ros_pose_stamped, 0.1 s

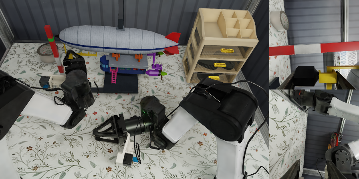R 170 75 106, -20 98 -8, -12 5 99, 45. L 419 180 190, 94 35 4, -2 -6 100, 66. Camera -122 2 696, 63 -6 -78, -4 -100 5
right_pose: {position: {x: 0.1702, y: 0.0755, z: 0.1064}, orientation: {x: 0.112, y: -0.725, z: -0.678, w: 0.033}}
right_gripper: {position: 0.0452}
left_pose: {position: {x: 0.4187, y: 0.1801, z: 0.1897}, orientation: {x: 0.409, y: 0.560, z: 0.603, w: 0.395}}
left_gripper: {position: 0.0664}

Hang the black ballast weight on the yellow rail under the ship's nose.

right_pose: {position: {x: 0.1702, y: 0.0755, z: 0.1062}, orientation: {x: 0.112, y: -0.725, z: -0.678, w: 0.033}}
right_gripper: {position: 0.0448}
left_pose: {position: {x: 0.4189, y: 0.1783, z: 0.1814}, orientation: {x: 0.397, y: 0.581, z: 0.597, w: 0.385}}
left_gripper: {position: 0.0558}
